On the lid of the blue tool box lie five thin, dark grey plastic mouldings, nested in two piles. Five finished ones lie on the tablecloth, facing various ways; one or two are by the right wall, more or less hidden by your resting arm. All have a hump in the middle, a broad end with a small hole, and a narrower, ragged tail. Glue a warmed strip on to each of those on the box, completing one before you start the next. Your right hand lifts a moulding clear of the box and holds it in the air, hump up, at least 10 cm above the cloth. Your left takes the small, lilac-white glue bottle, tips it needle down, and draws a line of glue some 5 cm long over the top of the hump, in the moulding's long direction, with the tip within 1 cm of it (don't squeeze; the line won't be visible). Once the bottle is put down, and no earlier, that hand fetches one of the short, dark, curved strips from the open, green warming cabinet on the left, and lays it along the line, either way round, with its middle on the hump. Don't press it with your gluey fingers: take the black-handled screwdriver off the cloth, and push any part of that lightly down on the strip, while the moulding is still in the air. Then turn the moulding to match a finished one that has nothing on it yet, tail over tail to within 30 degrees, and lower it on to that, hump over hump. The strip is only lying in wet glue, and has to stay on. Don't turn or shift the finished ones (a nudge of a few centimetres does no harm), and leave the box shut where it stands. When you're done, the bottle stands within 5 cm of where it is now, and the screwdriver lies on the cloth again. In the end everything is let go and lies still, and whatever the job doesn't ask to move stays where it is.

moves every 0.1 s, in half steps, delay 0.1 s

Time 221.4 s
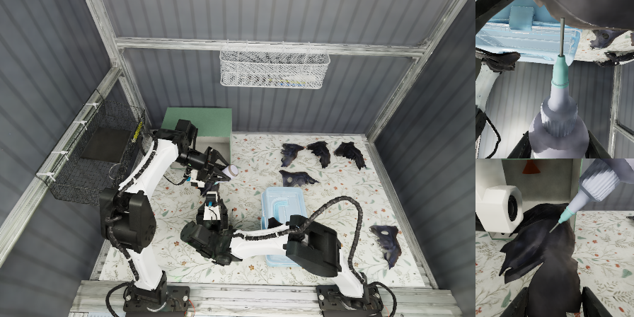C552 R481690347499522598600501501046 L496662355587548490505511599043

L503506482504500501500
L498508482501498502500
L497504484
L498500486
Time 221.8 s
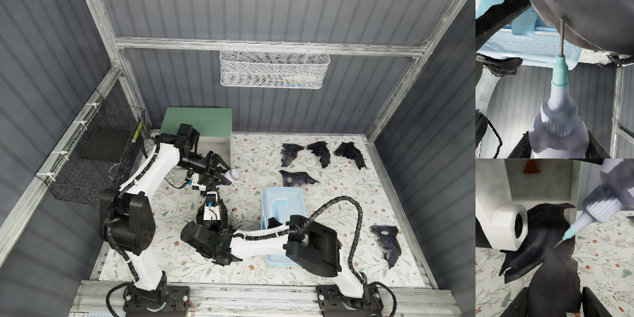C552 R482690347499522598600500501046 L497665354587548490506511599043

R500496500 L496494487497498503500
R501494502 L492492488495500504500
R501496502 L491490497
R500494500 L487486506
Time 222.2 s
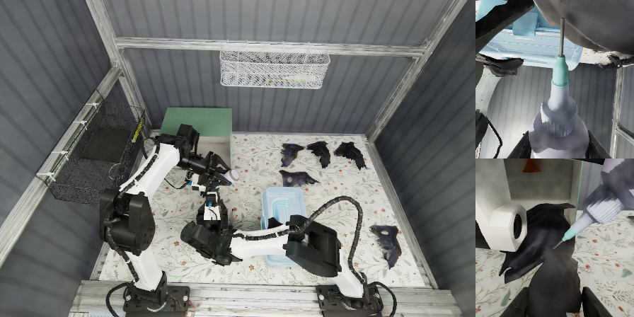C552 R482690347499522597600500501046 L497664354587548489506511599043

R500496500 L488492514
R500496500 L486500515499498503500
R501496502 L484504516
R500496500 L485502518
